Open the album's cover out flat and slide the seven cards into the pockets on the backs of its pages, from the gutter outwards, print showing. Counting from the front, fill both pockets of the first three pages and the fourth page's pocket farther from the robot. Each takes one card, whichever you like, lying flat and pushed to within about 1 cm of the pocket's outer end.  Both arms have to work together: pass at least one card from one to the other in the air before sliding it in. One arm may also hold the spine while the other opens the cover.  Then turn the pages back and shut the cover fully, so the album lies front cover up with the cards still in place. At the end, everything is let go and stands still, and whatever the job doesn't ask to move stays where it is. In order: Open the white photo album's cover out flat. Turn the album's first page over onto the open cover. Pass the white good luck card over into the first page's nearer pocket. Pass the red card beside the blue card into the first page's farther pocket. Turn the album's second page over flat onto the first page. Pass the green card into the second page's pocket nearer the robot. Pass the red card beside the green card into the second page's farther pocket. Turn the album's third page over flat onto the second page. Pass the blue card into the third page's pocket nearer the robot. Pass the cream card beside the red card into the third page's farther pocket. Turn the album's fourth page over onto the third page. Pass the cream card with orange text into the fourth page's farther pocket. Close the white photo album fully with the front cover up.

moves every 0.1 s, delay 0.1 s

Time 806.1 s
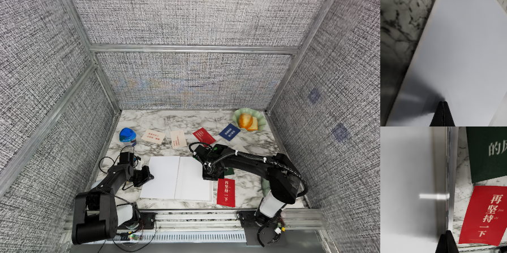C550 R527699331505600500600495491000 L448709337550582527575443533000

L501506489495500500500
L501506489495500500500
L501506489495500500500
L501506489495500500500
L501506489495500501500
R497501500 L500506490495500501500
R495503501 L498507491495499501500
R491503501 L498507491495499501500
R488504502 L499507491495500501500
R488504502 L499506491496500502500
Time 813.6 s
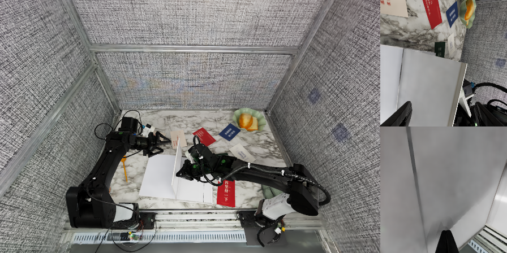C550 R482673325422562505562579496000 L470658355582553523551415514075

R483505500499502503500
R484506500
R484505499
R484505499500502502500
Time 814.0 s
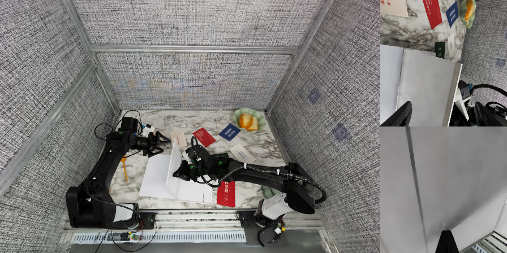C550 R479673325420560505560580496000 L470658355582553523551415514075

R486503500
R488501501
R491501501
R492503500
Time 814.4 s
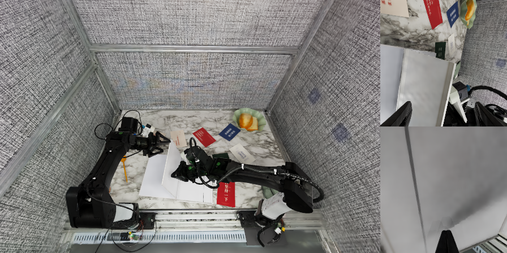C550 R477674325420559506559581496000 L470658355581553523551415514075

R493504500
R494503500
R496500501
R497497501
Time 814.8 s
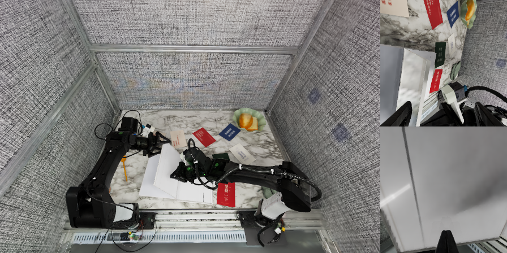C550 R476675325420560506559580495000 L470658355581553524551415514075

R498496501
R498497500
R499497500
R499498500
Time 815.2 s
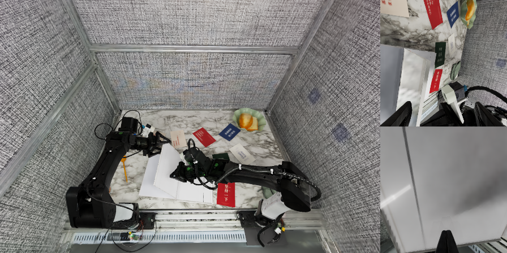C550 R476675325420559507559581495000 L470658355581553524551415514075

hold
hold
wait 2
R514496499500499497500 L501504500499500505495
R529492497499499495500 L502508501498500510495
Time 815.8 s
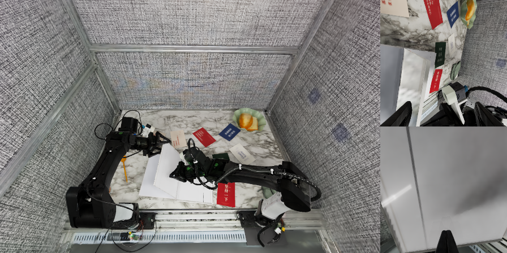C550 R476675325420559507559581495000 L470658355581554523552416514075

R540489496499499494500 L502512501496499514500
R549484495500499494500 L501516502495498516495
R554490494499499492500 L499521502492497517495
R554501491498498489500 L498523503492497517500
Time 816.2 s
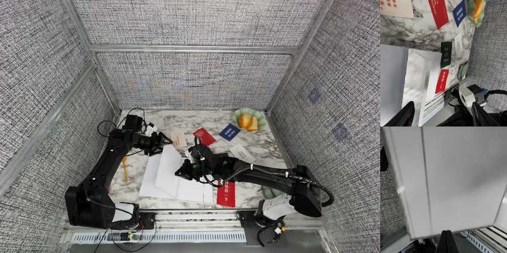C550 R484667325420560508560580495000 L472659355575563522562422512068

R550515496497496486514 L489527502492496516483
R545523501498494485507 L481531502493496515483
R542528506498493485507 L470534501494497510478
R540526506499491486500 L464537500496498504486
